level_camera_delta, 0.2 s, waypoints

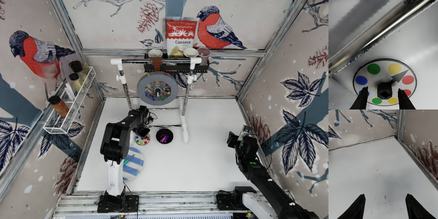R 429 738 416, 22 39 89, 96 7 -27, 58. L -135 868 475, 1 100 2, 84 1 -55, 40. Camera 894, 1 77 63, 100 -1 0

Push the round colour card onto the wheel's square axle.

R500500500500500501501 L500508495499498501499
